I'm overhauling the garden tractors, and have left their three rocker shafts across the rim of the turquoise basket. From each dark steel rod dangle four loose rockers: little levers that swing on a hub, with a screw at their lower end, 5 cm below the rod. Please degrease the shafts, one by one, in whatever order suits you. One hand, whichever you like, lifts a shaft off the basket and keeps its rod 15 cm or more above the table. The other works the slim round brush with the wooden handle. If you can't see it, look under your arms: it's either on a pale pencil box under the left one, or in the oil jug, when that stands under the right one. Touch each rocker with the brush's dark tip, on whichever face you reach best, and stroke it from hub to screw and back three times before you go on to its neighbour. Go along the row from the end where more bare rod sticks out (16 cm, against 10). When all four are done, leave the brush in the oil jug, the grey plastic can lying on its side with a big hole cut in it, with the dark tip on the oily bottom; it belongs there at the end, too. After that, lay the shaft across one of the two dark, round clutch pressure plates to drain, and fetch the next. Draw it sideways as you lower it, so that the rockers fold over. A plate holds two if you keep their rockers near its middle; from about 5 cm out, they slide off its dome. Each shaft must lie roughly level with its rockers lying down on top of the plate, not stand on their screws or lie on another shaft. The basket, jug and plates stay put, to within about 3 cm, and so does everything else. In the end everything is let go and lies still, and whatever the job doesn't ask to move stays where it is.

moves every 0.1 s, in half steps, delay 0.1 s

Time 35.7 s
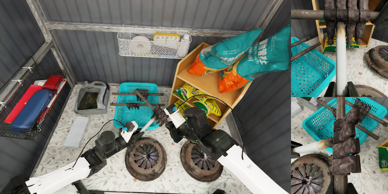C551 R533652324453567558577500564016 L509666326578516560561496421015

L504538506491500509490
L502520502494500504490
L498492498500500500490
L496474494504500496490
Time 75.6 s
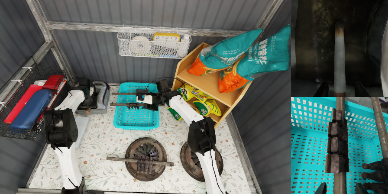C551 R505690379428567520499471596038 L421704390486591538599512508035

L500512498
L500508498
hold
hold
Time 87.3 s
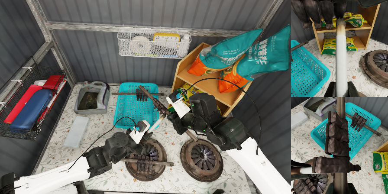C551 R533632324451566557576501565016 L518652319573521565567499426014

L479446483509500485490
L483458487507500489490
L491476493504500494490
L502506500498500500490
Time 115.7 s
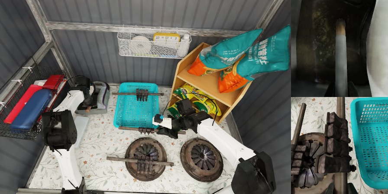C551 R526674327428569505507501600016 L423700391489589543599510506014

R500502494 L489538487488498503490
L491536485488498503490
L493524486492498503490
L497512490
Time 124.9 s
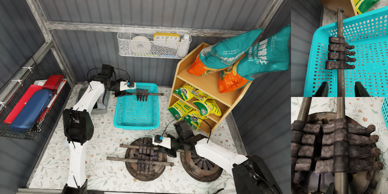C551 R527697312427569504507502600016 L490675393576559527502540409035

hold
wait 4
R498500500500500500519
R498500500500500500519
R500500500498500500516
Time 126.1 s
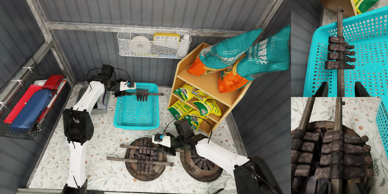C551 R525694314424565505506499600034 L490675393576559527502540408035

R516500493491504491500
R516468497495502492500
R516436499
R516440501
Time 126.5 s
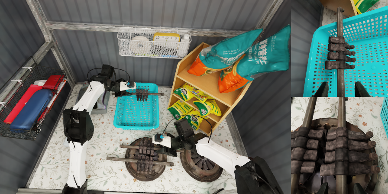C551 R526690313426567503506502600034 L490675393576559527502540408035

R515436509 L503514508
R513444513498500494500 L505530516
R511454513496500494500 L505534518
R507470520498500494500 L508552524
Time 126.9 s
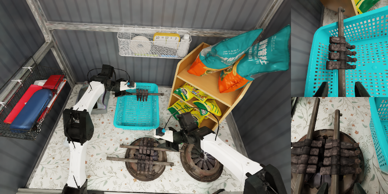C551 R526677317425566506506498600034 L490675394576558529502542409035

R505492518493500492500 L510566525
R503500520493498492500 L510572525
R503500520496500494500 L510564523
R503500518 L507550522
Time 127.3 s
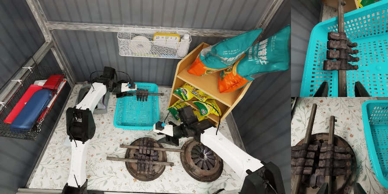C551 R526674320426568505506499600034 L491683397576559528502541409035

R503500514 L505538520
R503504510 L505530516
R503504512500500496500 L503528516
R503504512 L505528516
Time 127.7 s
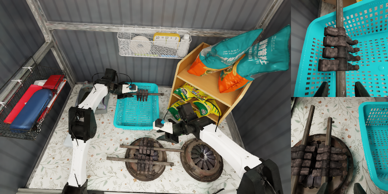C551 R526673321427568505505499600034 L492686398576559528501541409035

R501502518 L505532518
R501504520 L505534518
R503506516 L503528518
R505508510 L503520514
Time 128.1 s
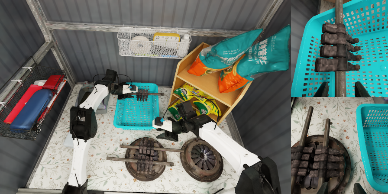C551 R525672324427568505505498600034 L492689399576559527501540409035

R504508504 L503512512
R504508504 L503510512
R504508504 L503510510
R504508504 L503510510
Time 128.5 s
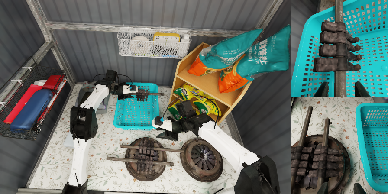C551 R525673324427568505505499600034 L492689400576559528501541409035

R504506504 L503512508
R502504504 L500512504
L500508502
hold
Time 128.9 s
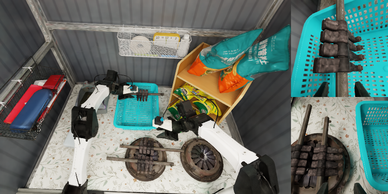C551 R526673324428569505505499600034 L492691400576559527502540408035

hold
hold
L498500500500500500464
L500498500500500500464
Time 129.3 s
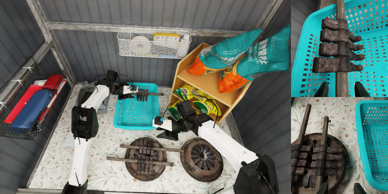C551 R526673324428569505505499600034 L492691400576559527502540408015

L500498500500500500485
L500498502500500500485
L500498502500500500485
L500488502502500500490
L500478502506500500490
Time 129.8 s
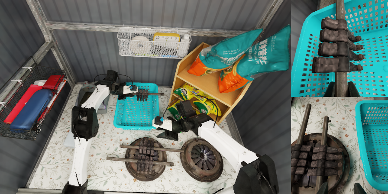C551 R526673324428569505505499600034 L492691400576559527502540408016

L500452504512500499490
L500428504518500497490
L499414488516500497490
L498398472516500497490
L498400442510502495490
L497404418504504496490
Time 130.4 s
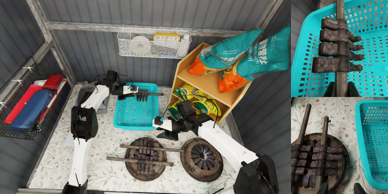C551 R526673324428569505505499600034 L492690398575561527503538407016

L503408422506506494490
L507412419503508492490
L510414415501508488490
L510416415501510488490
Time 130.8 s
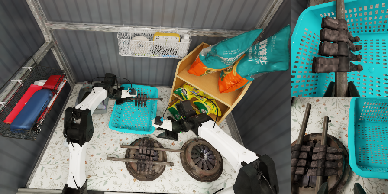C551 R526673324428569505505499600034 L490689386573564523504530405016

L512420407499510486490
L514424403497510486490
L514424409499510486490
L516432415501512486490
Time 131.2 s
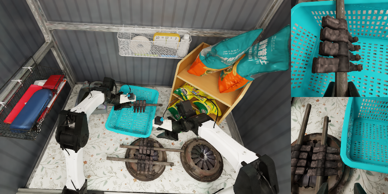C551 R526673324428569505505499600034 L489689373572567518505521402016

L517438425503512484490
L517442431503512484490
L518442447505512484490
L519448455507512484490
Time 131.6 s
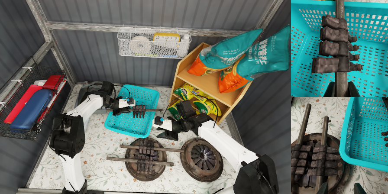C551 R526673324428569505505499600034 L488689366572567515505517402016

L519454459509512483490
L519458455507512484490
L519460455505512486490
L519464455505512486490
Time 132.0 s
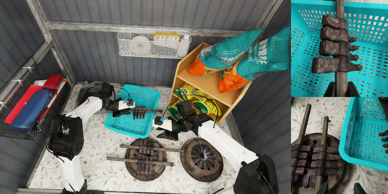C551 R526673324428569505505499600034 L488690365573566516505519402016

L519462457505512488490
L517466455503512488490
L517468453501512488490
L517470455501512490490
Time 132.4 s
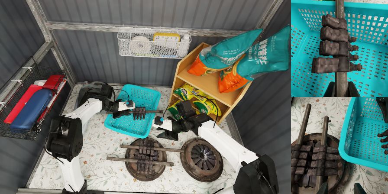C551 R526673324428569505505499600034 L489691364574565518506520402016

L517468455501512490490
L517468457499512490490
L515468455499512490490
L515468455497512490490
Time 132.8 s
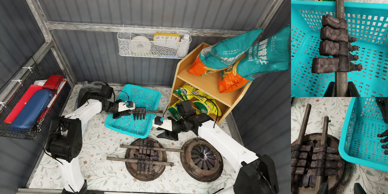C551 R526673324428569505505499600034 L489691364574564518506521402016

L517468455497512490490
L516468463497512490490
L514470475499510490490
L512470493505508490490
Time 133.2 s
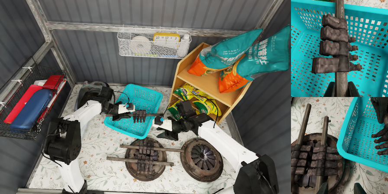C551 R526673324428569505505499600034 L490690357574566512502517401016

L508470505507504489490
L507470514509502489490
L507470518509500489490
L505472518509498491490
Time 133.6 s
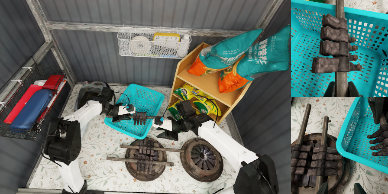C551 R526673324428569505505499600034 L490690356575565510499516401016

L503474520509498491490
L503478518510498493490
L503486516506498496490
L503492512
